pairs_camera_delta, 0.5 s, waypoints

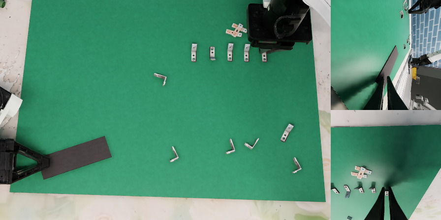R 181 -114 933, -7 34 94, 100 4 6, 7. L -202 85 840, 81 8 58, 59 -10 -80, 6. Camera 854, 7 -32 -94

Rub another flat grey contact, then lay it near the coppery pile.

R: position x=+0 y=-2 z=-4 rotation rx=+0.3 ry=+0.0 rz=+0.0 grip=+11 | L: position x=-1 y=+5 z=+2 rotation rx=-1.4 ry=-0.8 rz=+0.1 grip=+1
